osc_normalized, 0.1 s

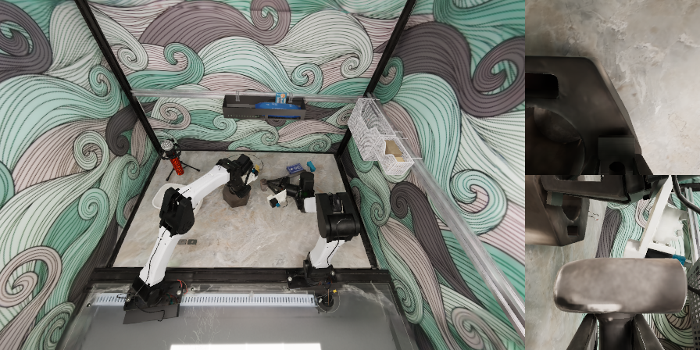R 384 -179 155, 55 82 -19, 15 12 98, 20. L 383 -49 88, 13 -18 -97, -77 -63 2, 22. Camera -146 -61 882, 62 -10 -77, -12 -99 3

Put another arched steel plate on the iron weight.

[0.000, 0.000, 0.000, 0.000, 0.000, 0.000, 1.00, 0.001, -0.001, -0.014, 0.002, 0.004, 0.003, 0.76]
